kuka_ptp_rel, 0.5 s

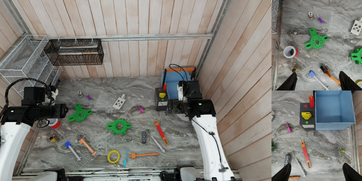R joints 1 68 78 -65 0 0, 291 -305 270, 56 0 -83, 0 -100 0, 93. L joints 0 67 77 -65 0 0, 289 301 272, 57 -1 -82, -2 -100 -1, 74. Camera -115 -96 903, 63 1 -78, -2 -100 -3

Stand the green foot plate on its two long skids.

L: PTP_REL {A1 -17.14, A2 5.05, A3 -9.41, A4 7.44, A5 3.16, A6 14.38}
L: GRIP(47.2)
